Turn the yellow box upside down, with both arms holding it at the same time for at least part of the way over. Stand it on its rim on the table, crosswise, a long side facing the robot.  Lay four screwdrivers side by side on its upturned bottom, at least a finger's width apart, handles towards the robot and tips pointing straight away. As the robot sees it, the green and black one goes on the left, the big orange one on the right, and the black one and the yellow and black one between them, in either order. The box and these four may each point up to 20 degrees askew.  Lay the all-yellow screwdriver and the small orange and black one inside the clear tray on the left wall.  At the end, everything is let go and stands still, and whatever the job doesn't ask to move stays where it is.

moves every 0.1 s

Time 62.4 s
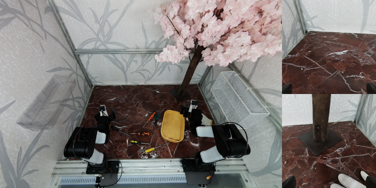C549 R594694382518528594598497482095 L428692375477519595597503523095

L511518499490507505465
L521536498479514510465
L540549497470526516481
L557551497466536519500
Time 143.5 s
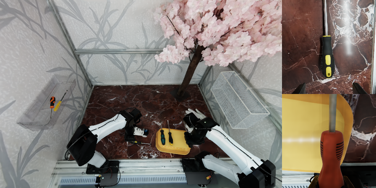C549 R576694311500600500600500499030 L485704322516598485490487401060

R500498505503502500490
R500498504
R501498503
R501498502
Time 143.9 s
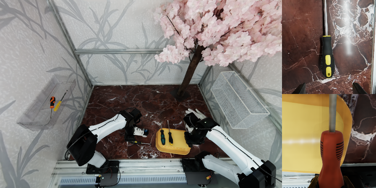C549 R576694312500600500600500498030 L485704322516598485490487401060

R501499502
R500498502
R500498501
hold
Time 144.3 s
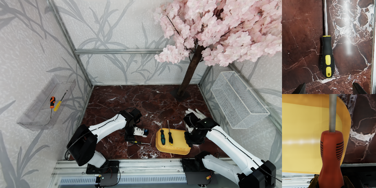C549 R576694312500600501600500498030 L485704322516598485490487401060

hold
hold
hold
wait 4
R498510503501500501490 L506508504502499498500
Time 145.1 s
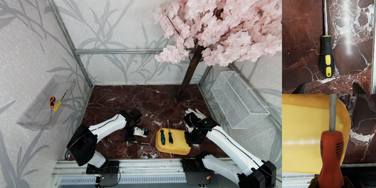C549 R576694312500600502600500498030 L485704322516598485490487401060

R496520505503499501490 L513517509504499496500
R498525501501499500490 L512527505503499497500
R501526495498499499490 L510531501501499498500
R501518495 L506528497501499499500
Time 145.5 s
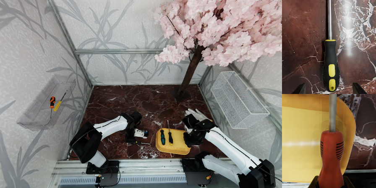C549 R576699313500600503600501498030 L486713322516598485492487401060

R500512497 L506523496500500500500
R500508497 L506515497
R501507496 L505510499
R502507495 L504505500
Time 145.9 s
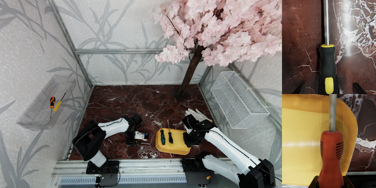C549 R575699313499600504600501498030 L486718321515598484492486401060

R502507495 L504502500
R502506496498500499521 L504500501
R501504497499500499521 L504500500
R500502499499500500515 L503500500
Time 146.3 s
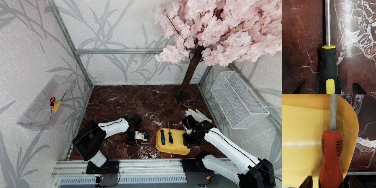C549 R576701312500600502600500498049 L486718321516598485492486401060

R500502499 L503500499
L502500500
hold
R502500495498500499500 L501500500500500500477
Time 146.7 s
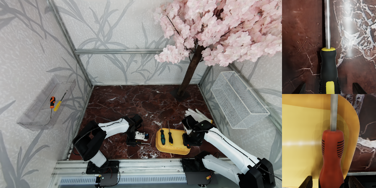C549 R576701312500600502600500498049 L487718321516598486491487401055

R503500492496500498500 L500500500500500500477
R505492488494500497500 L500500500500500500463
R507485485493500497500 L500500500500500500475
R501467498499498500500 L497499496498500502487
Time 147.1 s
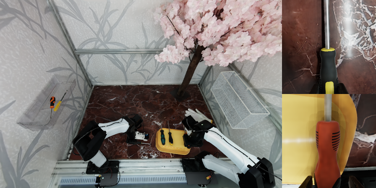C549 R577700310502600498600498498049 L487718321517598485491487401025

R492451515507495504500 L493499493497500503490
R489454532513492507500 L489491489494500506490
R491466540515490507500 L484483484492500508490
R503478552517491505500 L489462490493496506490
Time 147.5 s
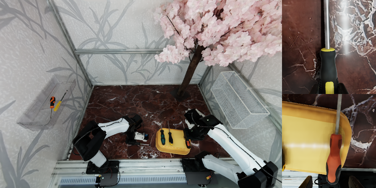C549 R575688319497600509600503503049 L484717319512597481493482402025

R510480567521492505500 L499444500498492502490
R522475578525494503500 L512435508502482499490
R531471582528494501500 L518437509503473498490
R536472571525496498500 L528447505500463500490
